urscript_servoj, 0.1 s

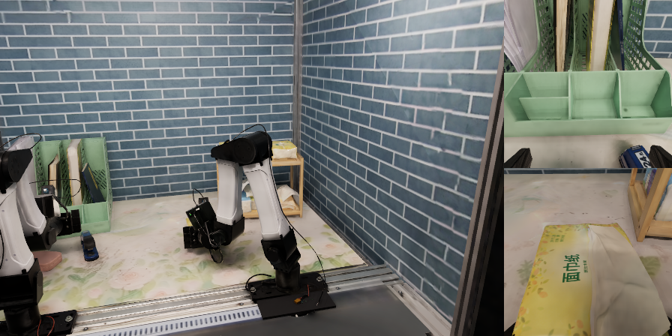R joints 49 107 20 56 43 21, 312 -125 28, 93 2 -38, 3 -100 0, 92. L joints -1 87 13 62 -5 -2, 367 314 105, 97 7 -22, 8 -100 1, 93. Camera -765 -41 581, 93 -21 -30, -23 -97 -1
servoj([0.8529, 1.8592, 0.3569, 0.9750, 0.7484, 0.3740]) # right
rq_move(2) # right
servoj([-0.0240, 1.5239, 0.2232, 1.0830, -0.0863, -0.0274]) # left
rq_move(0) # left

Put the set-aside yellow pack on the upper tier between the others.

servoj([0.8457, 1.8815, 0.3530, 1.0011, 0.7249, 0.3593]) # right
rq_move(105) # right
